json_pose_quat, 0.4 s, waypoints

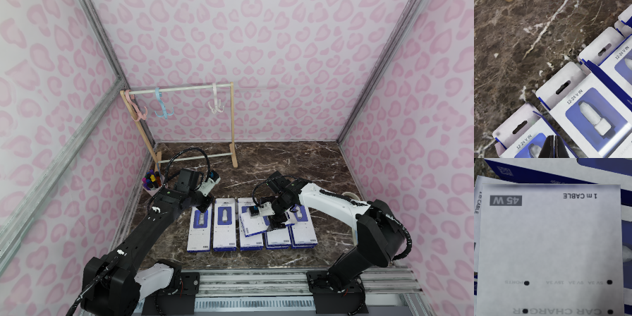R 209 -57 90, -10 42 -90, 97 24 1, 89. L 273 172 156, 45 -39 -80, -66 -75 0, 0. Camera -119 65 876, 64 -1 -77, -1 -100 0
{"right": {"position": [0.209, -0.057, 0.090], "rotation": [0.171, -0.602, -0.768, -0.137], "gripper": 0.089}, "left": {"position": [0.273, 0.172, 0.156], "rotation": [0.112, 0.889, -0.335, 0.293], "gripper": 0.000}}

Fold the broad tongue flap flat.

{"right": {"position": [0.211, -0.053, 0.086], "rotation": [0.175, -0.601, -0.767, -0.137], "gripper": 0.087}}
